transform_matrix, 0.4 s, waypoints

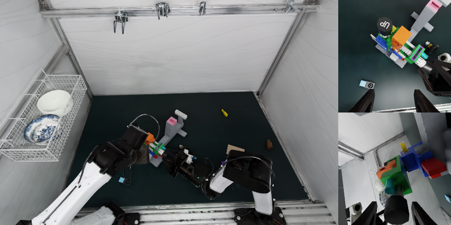R 243 84 127, 65 76 3, -32 31 -89, 49. L 210 192 223, 53 -11 -84, -5 -99 10, 59. Camera -129 82 875, 64 -2 -77, -4 -100 -1
right matrix: 0.684 -0.322 0.655 0.243 -0.575 0.314 0.755 0.084 -0.449 -0.893 0.029 0.127; gripper: 0.049
left matrix: 0.849 -0.049 0.525 0.210 0.013 -0.994 -0.112 0.192 0.527 0.102 -0.843 0.223; gripper: 0.059

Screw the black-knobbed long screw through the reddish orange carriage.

right matrix: 0.750 -0.037 0.660 0.243 -0.657 0.064 0.751 0.084 -0.071 -0.997 0.024 0.125; gripper: 0.050
left matrix: 0.849 -0.049 0.526 0.210 0.013 -0.993 -0.113 0.192 0.528 0.103 -0.843 0.224
